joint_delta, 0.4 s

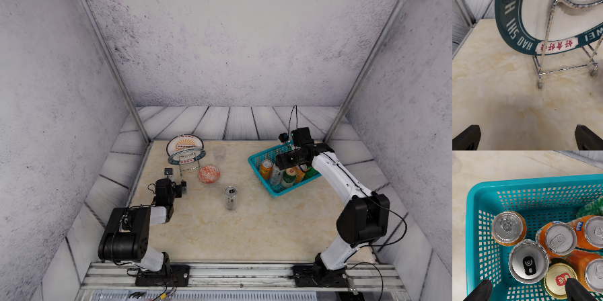R joints 12 98 88 -49 -5 -8, 426 -207 203, 50 19 -84, 35 -94 0, 66. L joints 1 88 24 35 -5 0, 384 325 81, 87 9 -48, 8 -100 -6, 88. Camera -125 53 898, 66 1 -75, 0 -100 -1

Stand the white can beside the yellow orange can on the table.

R506522452572503505499
